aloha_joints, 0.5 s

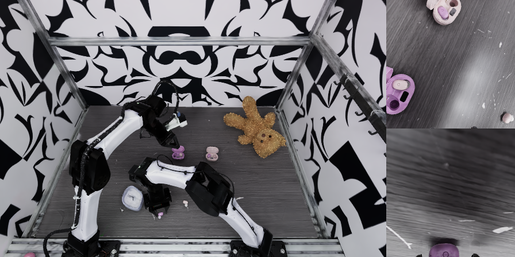R joints 63 134 106 -76 -15 43, 138 64 23, -36 -8 -93, 30 -95 -3, 35. L joints -27 123 115 -67 33 26, 375 8 157, -9 -58 -81, -82 -42 39, 25. Camera -116 -61 891, 62 -1 -78, 0 -100 1
[-0.479, 2.148, 2.010, -1.175, 0.584, 0.456, 0.27, 1.104, 2.337, 1.854, -1.320, -0.270, 0.752, 0.37]

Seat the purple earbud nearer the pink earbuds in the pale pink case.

[-0.479, 2.148, 2.010, -1.173, 0.584, 0.456, 0.26, 1.105, 2.342, 1.837, -1.281, -0.262, 0.750, 0.38]
